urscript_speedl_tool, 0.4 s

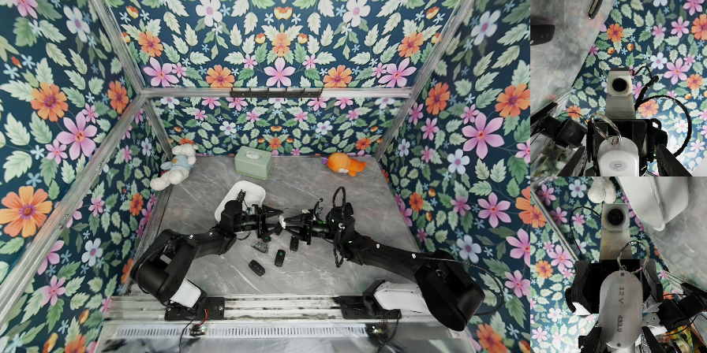R 81 706 354, -95 17 25, 1 85 -52, 29. L 56 719 380, 97 13 19, 1 -86 51, 56. Camera 896, 0 78 63, 100 0 0

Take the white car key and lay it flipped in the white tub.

speedl(in_tool([0.000, -0.002, 0.001, 0.00, 0.00, -0.01]), a=5) # right
rq_move(219) # right
speedl(in_tool([0.001, -0.002, -0.001, 0.00, 0.00, 0.00]), a=5) # left
rq_move(221) # left
